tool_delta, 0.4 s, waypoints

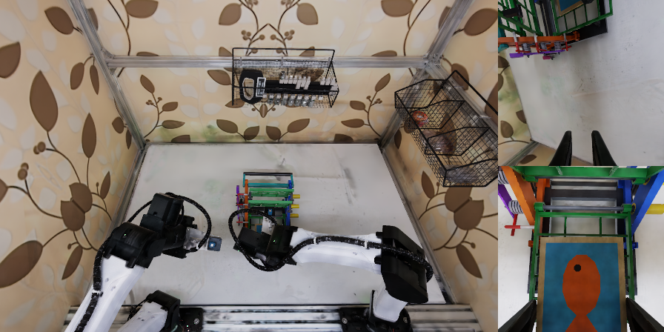R 57 792 336, 0 84 54, 100 0 -1, 83. L -158 678 312, 27 86 44, -18 50 -85, 18. Camera 898, 0 77 63, 100 0 0

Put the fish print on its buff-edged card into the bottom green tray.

R504502501499502501496 L500500500500500500501
